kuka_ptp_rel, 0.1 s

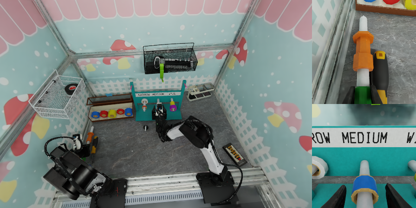R joints 46 127 63 64 47 1, 458 -13 145, 100 -3 0, -3 -100 -1, 58. L joints 56 80 27 -5 37 39, 238 485 53, 74 2 -68, 10 -99 7, 21. Camera -96 34 852, 64 -3 -77, -7 -100 -1

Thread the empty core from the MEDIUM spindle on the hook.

R: GRIP(58.4)
L: PTP_REL {A1 0.03, A2 0.00, A3 -0.21, A4 -0.43, A5 -0.33, A6 0.06}
L: GRIP(0.0)
